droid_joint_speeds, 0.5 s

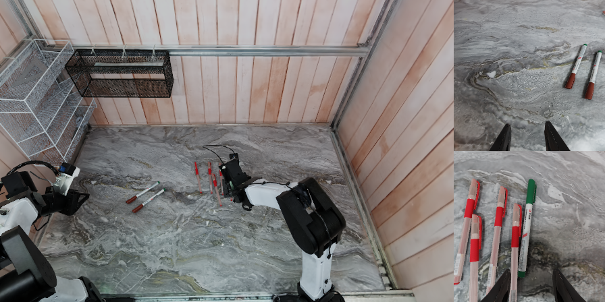R joints 33 108 60 -6 18 20, 405 -104 38, 63 5 -77, 10 -99 3, 45. L joints 35 81 50 -30 35 45, 319 409 117, 65 -25 -72, -34 -94 2, 35. Camera -129 -61 878, 64 -1 -77, -2 -100 0

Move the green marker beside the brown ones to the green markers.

[0.00, 0.00, 0.00, 0.00, 0.01, 0.00, 0.51, 0.00, 0.00, 0.00, 0.00, 0.00, 0.00, 0.62]
